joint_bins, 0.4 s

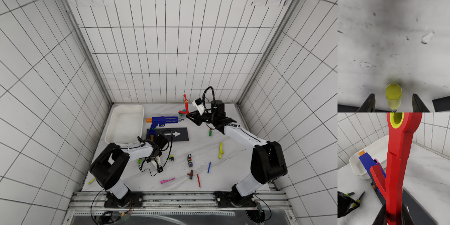R joints 16 94 68 -1 -43 -2, 408 -62 244, 42 83 -36, 81 -53 -27, 15. L joints -38 93 46 -35 -18 112, 251 170 21, 29 15 -94, -49 87 -2, 40. Camera -120 61 893, 65 0 -76, 0 -100 0

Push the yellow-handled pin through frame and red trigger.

128 128 128 128 128 128 0 128 127 128 128 128 128 96
